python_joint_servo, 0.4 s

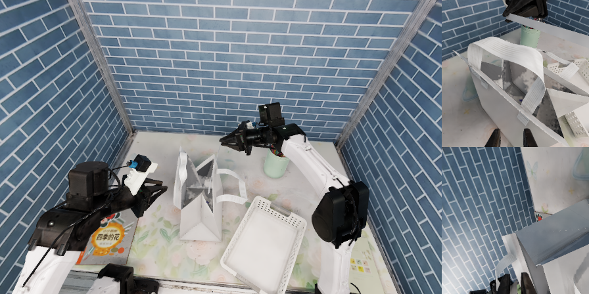R joints 24 118 114 -37 -55 68, 426 29 298, 8 93 -37, -26 -34 -91, 10. L joints -3 42 56 -48 34 18, 219 197 308, 65 -60 -46, -67 -74 3, 21. Camera -82 6 816, 68 4 -73, 8 -100 1
right.servo_j([0.426, 2.057, 1.997, -0.646, -0.965, 1.187])
right.gripper.move(0.010)
left.servo_j([-0.056, 0.734, 0.983, -0.834, 0.597, 0.315])
left.gripper.move(0.021)

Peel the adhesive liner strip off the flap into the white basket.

right.servo_j([0.359, 1.876, 1.940, -1.040, -0.837, 0.998])
right.gripper.move(0.006)
left.servo_j([0.156, 0.792, 0.876, -0.732, 0.843, 0.502])
left.gripper.move(0.008)
